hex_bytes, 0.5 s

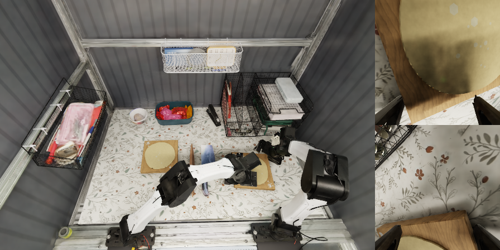R 402 844 488, -22 89 39, 83 38 -41, 88. L 262 848 335, 36 93 10, 92 -34 -21, 88. Camera 882, -1 77 63, 100 1 0

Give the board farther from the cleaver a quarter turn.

81178983C80A81E7800137C08438098158AE78B000
